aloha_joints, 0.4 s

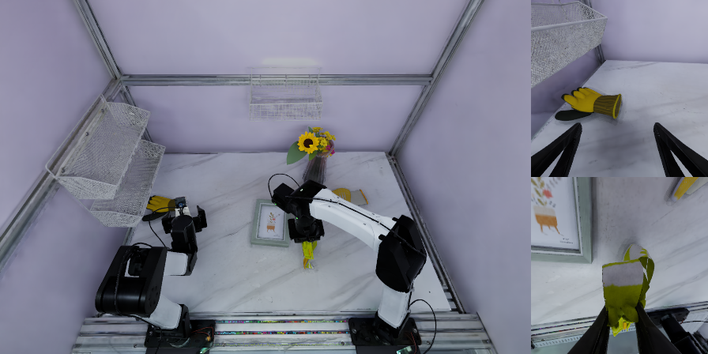R joints 45 108 92 -80 7 43, 247 -86 121, 0 -16 -99, 4 -99 16, 27. L joints -3 89 18 52 -21 0, 372 345 92, 90 31 -31, 29 -95 -11, 95. Camera -109 51 891, 63 -1 -78, -1 -100 0
[-0.044, 1.559, 0.314, 0.909, -0.367, -0.001, 1.00, 0.787, 1.877, 1.606, -1.398, 0.120, 0.748, 0.28]

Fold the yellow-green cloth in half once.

[-0.044, 1.559, 0.314, 0.909, -0.367, -0.001, 1.00, 0.787, 1.877, 1.606, -1.396, 0.120, 0.748, 0.25]
